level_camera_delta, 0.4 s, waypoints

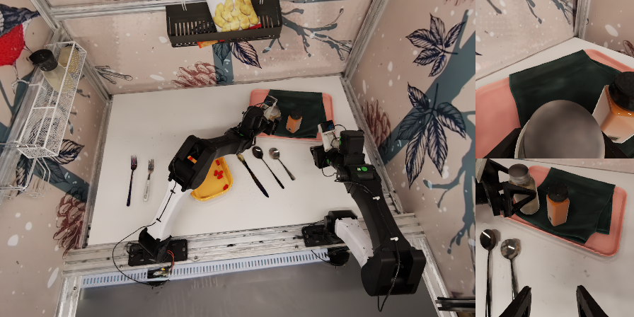R 266 792 467, -23 64 73, 95 0 30, 41. L 125 860 668, 59 34 73, 78 -1 -62, 66. Camera 945, -2 88 48, 100 2 0

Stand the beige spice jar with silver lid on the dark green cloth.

R500500500500500500501 L502506498500501501522
